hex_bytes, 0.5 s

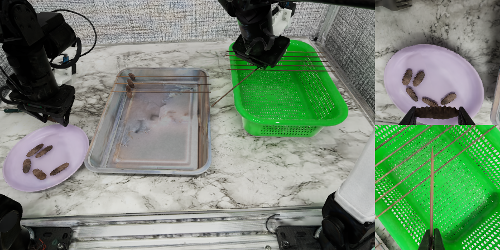R 178 333 490, 36 85 39, 73 0 -68, 2. L -317 390 369, -19 98 4, 97 20 -14, 43. Camera 500, -2 75 66, 100 2 0

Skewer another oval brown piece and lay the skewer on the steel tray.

66962B714A837C843CFFF9097E378398B95DBDF8AF
